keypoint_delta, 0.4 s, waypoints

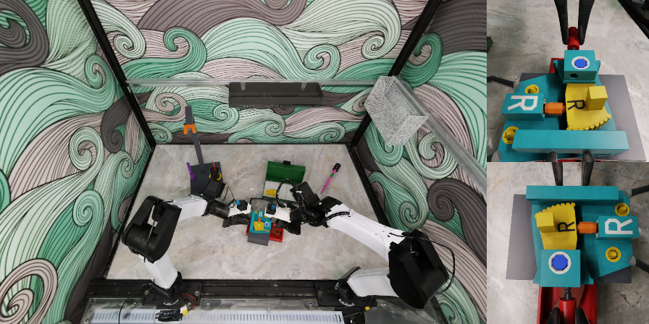R 131 786 343, -56 82 10, 17 -1 99, 11. L 13 802 367, 87 48 -14, -17 1 -99, 20. Camera 879, 0 77 64, 100 0 0

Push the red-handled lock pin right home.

R483501503501499511497499490 L500500500501500505499500496
